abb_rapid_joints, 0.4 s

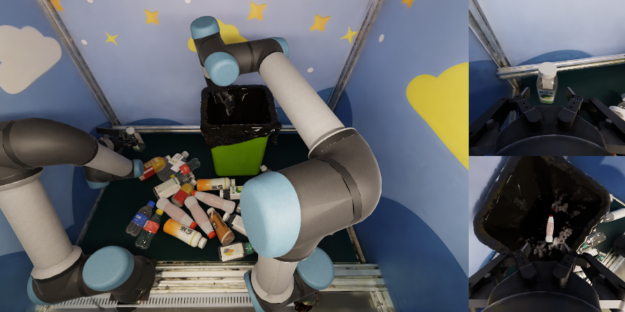R joints -160 -82 75 -89 -100 74, 512 -27 403, 15 -14 -98, -81 -58 -4, 71. L joints -169 -60 124 -207 -107 12, 609 479 116, 80 -15 -58, -18 -98 0, 80. Camera -130 -64 880, 64 -1 -77, 0 -100 1
T_ROB_R: MoveAbsJ [-160.4,-81.6,74.7,-88.7,-100.0,73.7], vmax, fine, tool0;
T_ROB_R: g_MoveTo 70.9;
T_ROB_L: MoveAbsJ [-169.3,-60.3,124.3,-207.0,-107.0,12.2], vmax, fine, tool0;
T_ROB_L: g_MoveTo 79.5;

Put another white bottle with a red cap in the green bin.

T_ROB_R: MoveAbsJ [-158.6,-89.7,85.4,-95.5,-96.7,88.8], vmax, fine, tool0;
T_ROB_R: g_MoveTo 71.3;
T_ROB_L: g_MoveTo 79.7;
